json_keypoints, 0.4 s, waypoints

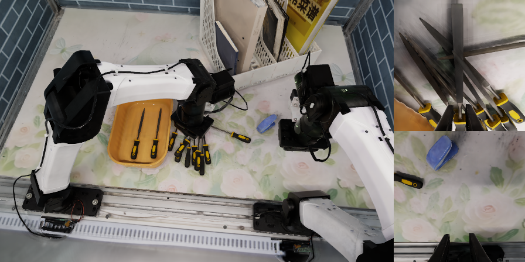R 171 -281 116, 11 0 -99, 3 -100 0, 25. L 215 -20 29, -10 6 -99, -50 -87 0, 17. Camera -96 -63 710, 43 3 -90, 9 -100 0
{"right": {"points": [157.5, -281.5, 234.9, 170.0, -259.2, 115.5, 171.1, -303.7, 115.6]}, "left": {"points": [226.1, -26.8, 148.1, 205.3, -36.3, 28.9, 223.8, -4.0, 28.9]}}

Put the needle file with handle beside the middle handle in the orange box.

{"right": {"points": [157.7, -281.3, 234.9, 170.0, -258.9, 115.5, 171.2, -303.7, 115.7]}, "left": {"points": [227.4, -25.1, 144.9, 205.7, -34.5, 25.8, 223.9, -2.7, 25.6]}}
